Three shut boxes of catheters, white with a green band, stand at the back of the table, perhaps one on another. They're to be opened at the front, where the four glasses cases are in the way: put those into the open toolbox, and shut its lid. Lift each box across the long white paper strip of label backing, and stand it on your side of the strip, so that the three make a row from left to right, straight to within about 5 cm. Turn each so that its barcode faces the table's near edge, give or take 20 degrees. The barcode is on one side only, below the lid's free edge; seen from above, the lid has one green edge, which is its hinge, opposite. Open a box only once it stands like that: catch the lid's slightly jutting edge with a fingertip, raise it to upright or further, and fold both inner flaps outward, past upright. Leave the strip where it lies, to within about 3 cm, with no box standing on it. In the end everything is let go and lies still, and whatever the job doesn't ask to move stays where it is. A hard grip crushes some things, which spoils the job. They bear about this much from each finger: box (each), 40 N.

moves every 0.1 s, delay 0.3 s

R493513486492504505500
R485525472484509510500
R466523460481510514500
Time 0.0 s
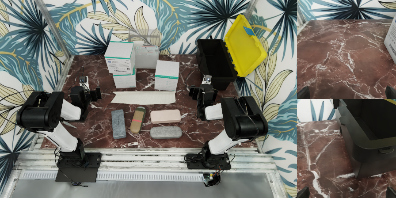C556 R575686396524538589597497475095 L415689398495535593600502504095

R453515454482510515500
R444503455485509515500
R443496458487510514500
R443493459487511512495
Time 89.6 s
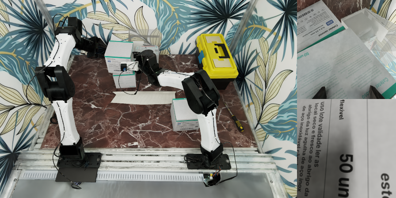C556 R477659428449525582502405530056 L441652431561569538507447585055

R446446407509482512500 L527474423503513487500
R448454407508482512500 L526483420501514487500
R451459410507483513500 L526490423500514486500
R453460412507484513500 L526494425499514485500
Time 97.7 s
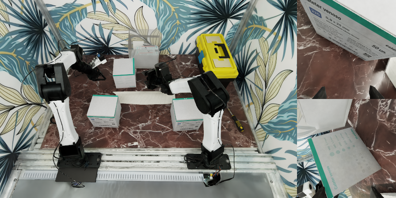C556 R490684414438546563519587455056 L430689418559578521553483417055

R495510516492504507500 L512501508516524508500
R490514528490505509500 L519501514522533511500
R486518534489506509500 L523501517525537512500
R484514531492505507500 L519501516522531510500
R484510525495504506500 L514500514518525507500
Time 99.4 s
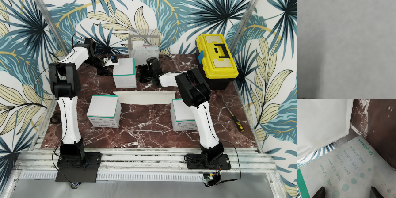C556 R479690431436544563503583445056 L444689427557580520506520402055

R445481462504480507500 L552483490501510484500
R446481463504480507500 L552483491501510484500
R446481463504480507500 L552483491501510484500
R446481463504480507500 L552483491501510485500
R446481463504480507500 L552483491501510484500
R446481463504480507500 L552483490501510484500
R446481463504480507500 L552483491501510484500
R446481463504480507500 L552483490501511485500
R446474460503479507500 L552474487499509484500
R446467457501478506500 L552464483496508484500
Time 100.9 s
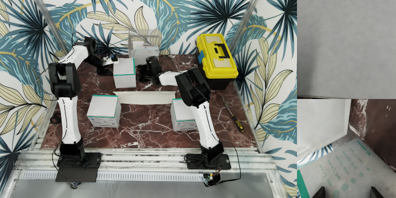C556 R479689430437549560505580441056 L445686425556581517511513401055

R478451401504442513500 L565418479526470482500
R480468400502444512500 L560434482525468480500
R481478399499445512500 L555441486523467479500
R482479400497448513500 L551442490524466478500
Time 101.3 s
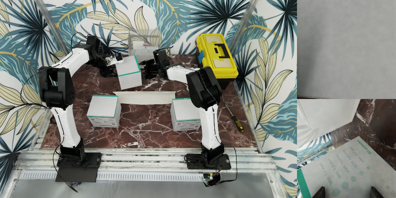C556 R487676422426548546519582445056 L454673410547582534534518408055

R484475402496450514500 L547436494526464477500
R486471404496452515500 L544436495526462477500
R488469405495454515500 L540438495525460476500
R489470406493457515500 L537444494524459475500
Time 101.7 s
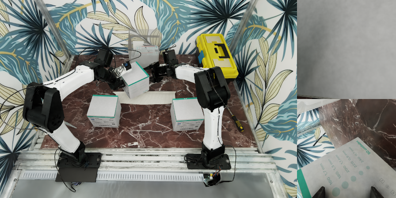C556 R492678412418549527531580449056 L463675393535584543556518419055

R490470407492459515500 L533449492522457475500
R490470409491461514500 L527454491522455477500
R493470411490463513500 L522458490522454479500
R495472411489464511500 L516461489523453483500
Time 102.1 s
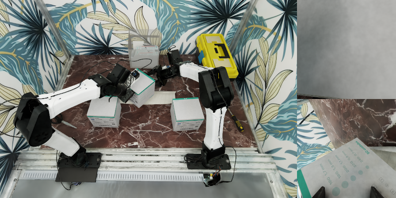C556 R496678401413549507542580458056 L473674375521583551574521436055

R497476413487465508500 L510466488522452487500
R496484414486465506500 L508470487523452489500
R496489414486465504500 L506473485524453491500
R492505419487468503500 L511487489523459491500
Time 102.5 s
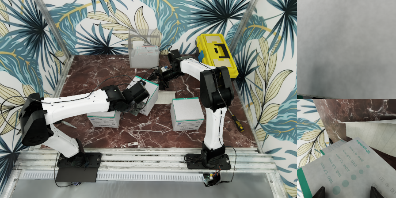C556 R498674388415551484553582477056 L483672357505581558589522460055

R491519426488471502500 L516501493523465490500
R490530440487479501500 L514514507521476490500
R491536451485487500500 L515520516519486489500
R495531460485493499500 L509516520515493492500
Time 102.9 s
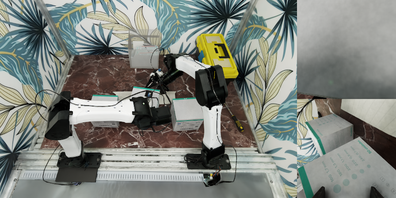C556 R497677377421551465556582494056 L490675343488580559596524486055

R497525466487495499500 L503515518511496495500
R496512474491495501500 L499509512507497498500
R496506480494496502500 L494507505503498500500
R497504487496496502500 L493507498501498501500
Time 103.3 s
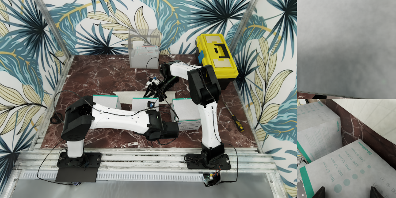C556 R495689373425550458556583498056 L494686338483579558598522498055

R498502494499497502500 L491508491498498502500
R499501498498498502500 L493506490500499502500
R499498502497498501500 L494504490502500502500
R499497500497499501500 L493503494503500502500
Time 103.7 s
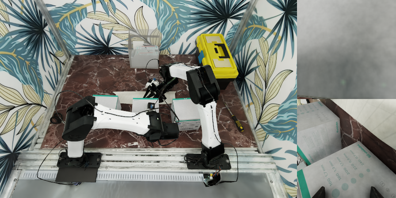C556 R494691373424549457555584499056 L495688338484580558598520499055

R501497495496499501500 L491502498503499502500
R502498490495499500500 L489502502503498503500
R502498490495499500500 L489501503503498503500
R502498490495499500500 L490501503503498502500
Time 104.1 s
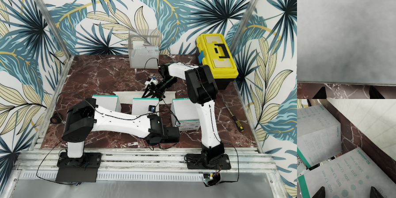C556 R493691376424549458554584501056 L496688335486581557598520496055

R502498490495499500500 L490501503503498503500
R502498491495499500500 L491500503503498502500
R501499493496499501500 L494498503503499502500
R501499495 L495498503
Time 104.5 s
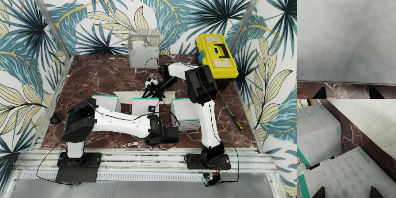C556 R493691375424549457554584501056 L495689335485581557598520497055

R500500497 L497498502
L498499501
hold
R500502500
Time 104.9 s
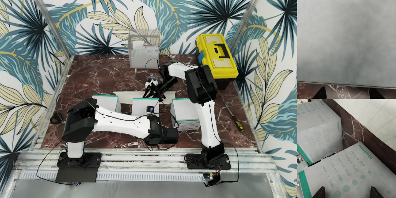C556 R494690373424547455553585498056 L493689335483579559598522499055

hold
hold
hold
hold
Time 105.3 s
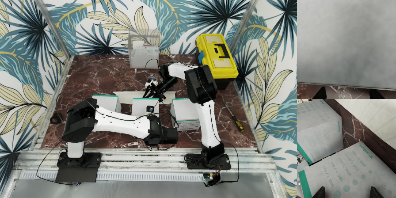C556 R494690373424546454553585498056 L493689336483579559598522499055

hold
R510494495500498498500 L497489499499501503500
R520488491499496497500 L492479498499501506500
R531481492506491495500 L498469499500505506500
R538475496514486493500 L506463499501508504500
R540471503527480491500 L509466500502515503500
